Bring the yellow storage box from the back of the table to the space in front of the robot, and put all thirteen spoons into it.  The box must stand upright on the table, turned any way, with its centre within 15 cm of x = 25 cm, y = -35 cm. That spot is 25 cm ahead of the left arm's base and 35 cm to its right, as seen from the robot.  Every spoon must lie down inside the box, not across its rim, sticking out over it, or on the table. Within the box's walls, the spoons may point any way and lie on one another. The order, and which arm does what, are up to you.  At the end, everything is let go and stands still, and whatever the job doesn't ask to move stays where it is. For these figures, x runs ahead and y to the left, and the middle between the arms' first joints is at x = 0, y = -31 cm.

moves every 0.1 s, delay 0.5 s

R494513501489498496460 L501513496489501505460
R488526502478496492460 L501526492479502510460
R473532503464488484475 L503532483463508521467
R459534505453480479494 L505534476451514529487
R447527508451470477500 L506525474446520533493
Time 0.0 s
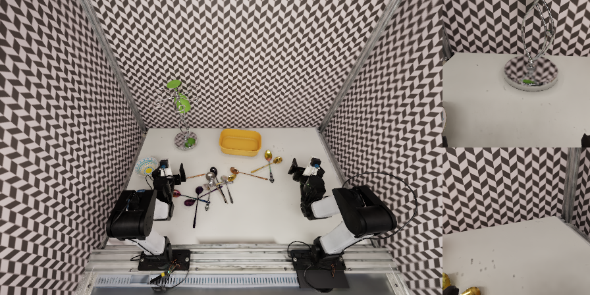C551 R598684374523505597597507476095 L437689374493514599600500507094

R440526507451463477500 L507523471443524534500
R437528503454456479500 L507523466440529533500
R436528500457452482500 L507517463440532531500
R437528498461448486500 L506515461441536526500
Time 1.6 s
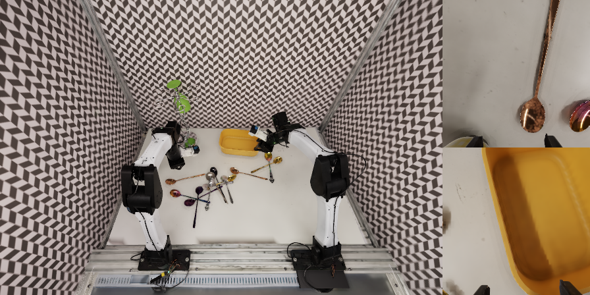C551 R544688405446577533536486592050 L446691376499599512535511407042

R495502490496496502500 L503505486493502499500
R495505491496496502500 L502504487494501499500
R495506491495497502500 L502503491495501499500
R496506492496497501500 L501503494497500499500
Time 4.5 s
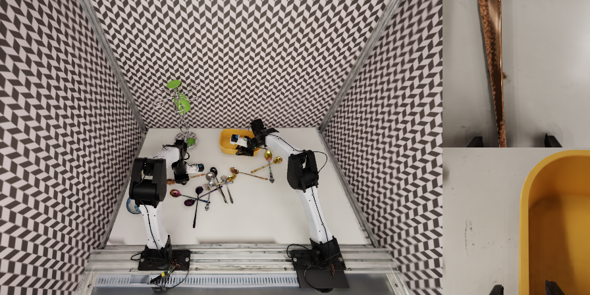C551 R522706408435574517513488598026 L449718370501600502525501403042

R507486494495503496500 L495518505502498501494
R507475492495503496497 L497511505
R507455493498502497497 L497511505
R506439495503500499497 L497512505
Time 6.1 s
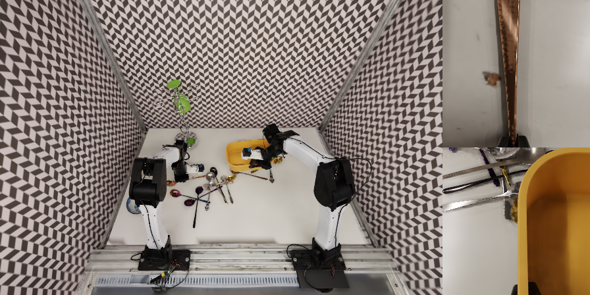C551 R536689369440580498491495599004 L449718370502600501525500403004

R523497418500483504497 L497512505
R522498422501484505497 L497512505
R517511435501487505497 L497512505
R514524446500489504497 L497512505
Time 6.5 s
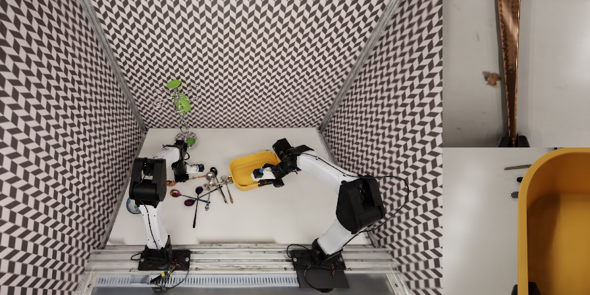C551 R543689345440580490474492596004 L449718370502600501525500403004

R507537468500493503497 L497511505
R501542486502496503497 L497512505
R498537497503498504497 L497512505
R497532499502498503497 L497512505
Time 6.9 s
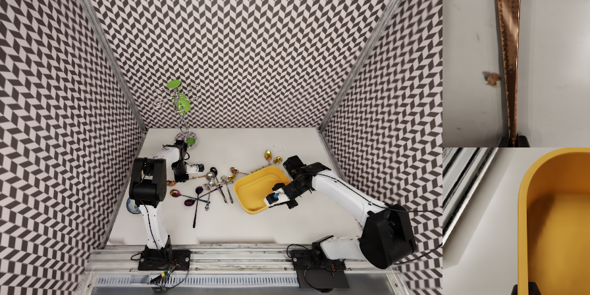C551 R551689321440578483459489591004 L449718370502600501525500403004

R498524499501499503497 L497512505
R498518497500499503497 L497512505
R501514495 L497512505
R503512493498500499497 L497512505
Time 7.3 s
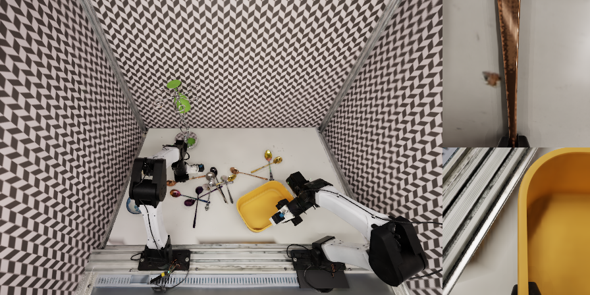C551 R554700310441578477453491588004 L449718370502600501525500403004

R506511493498500497497 L497512505
R507511493498500496497 L497512505
R507511494498500496497 L497512505
R507511493498500496497 L497512505
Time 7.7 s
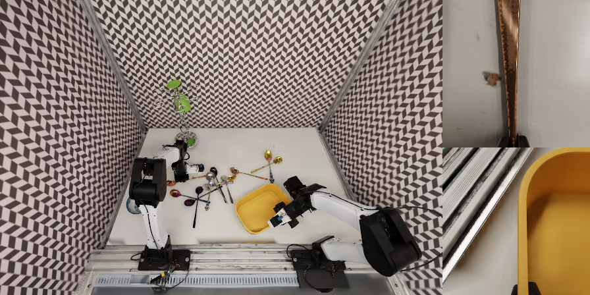C551 R553707310438575477453488587004 L449718370502600501525500403004

R507511493498500496497 L497512505
R507511493499500496497 L497512505
R508510493499500495497 L497511505
R508510494499500495497 L497512505
R508510494498500495497 L497511505
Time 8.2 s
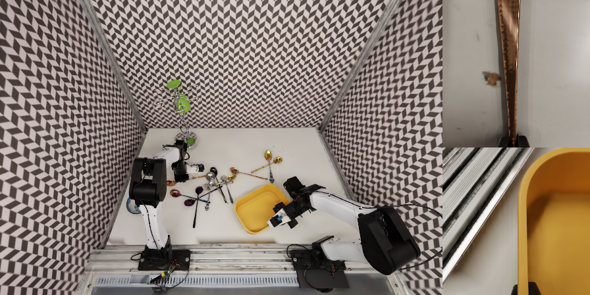C551 R552707310437574477453487587004 L449718370502600501525500403004

R508509494498500495497 L497512505
R508509494498500495497 L497512505
R508510494498500494497 L497512505
R508510494498500494497 L497512505
